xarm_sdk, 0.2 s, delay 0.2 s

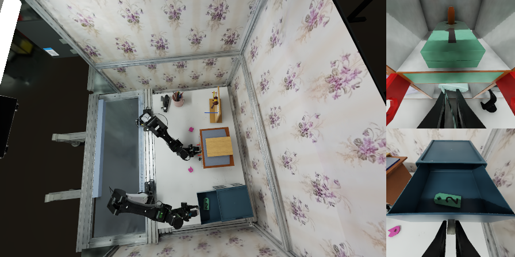R 343 -393 195, 87 2 -49, 4 -100 1, 13. L 420 -9 29, 92 -1 -38, -2 -100 -1, 17. Camera 352 -168 1279, 3 27 -96, 99 -11 0
right.set_servo_cartesian([342.9, -393.1, 195.3, 178.5, -60.4, 3.4])
right.set_gripper_position(126)
left.set_servo_cartesian([419.9, -9.3, 28.6, -178.8, -67.4, -2.2])
left.set_gripper_position(159)

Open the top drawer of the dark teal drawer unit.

right.set_servo_cartesian([319.4, -385.9, 175.2, 182.9, -57.8, 1.5])
right.set_gripper_position(96)
left.set_servo_cartesian([420.0, -9.3, 28.5, -178.8, -67.4, -2.2])
left.set_gripper_position(152)
